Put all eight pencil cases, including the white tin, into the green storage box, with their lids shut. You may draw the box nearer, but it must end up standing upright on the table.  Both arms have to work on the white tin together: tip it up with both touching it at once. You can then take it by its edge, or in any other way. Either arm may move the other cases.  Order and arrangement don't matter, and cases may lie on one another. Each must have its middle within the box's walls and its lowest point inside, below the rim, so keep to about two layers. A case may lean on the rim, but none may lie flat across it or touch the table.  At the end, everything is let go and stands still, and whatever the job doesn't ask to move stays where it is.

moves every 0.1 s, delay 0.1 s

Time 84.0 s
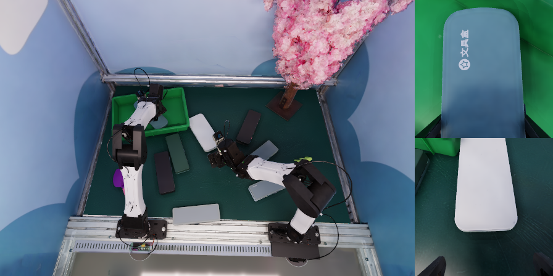C562 R517734360466571562587499549092 L433739413466586539574498568075

L500526497498502502514
L500519497498501502510
L500514497498501502509
L500513496497501501500
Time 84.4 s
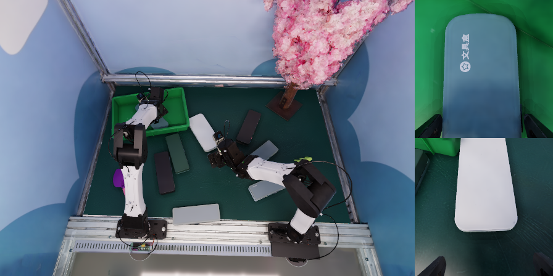C562 R517734360466571562587499549092 L433743413466585540574498568085

L500514494496501501500
L500515493496501501500
L500502493496501501500
L500487494496501501500
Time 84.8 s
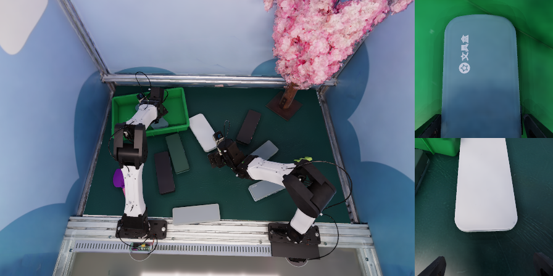C562 R517734360466571562587499549092 L433744413465585540574498568085

L500461495
L500439496
L503426487500502500500
L507421474499504500500
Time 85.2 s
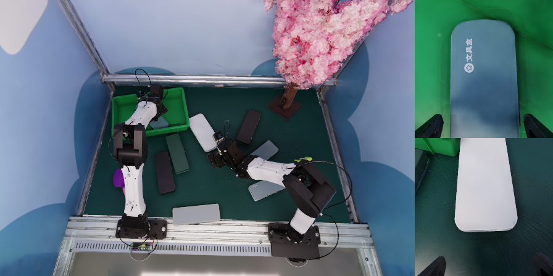C562 R517734360466571562587499549092 L433738413465586537574501567085

L511438459498506499507
L516458453498508498507
L520481448496510498500
L518493463497508497500
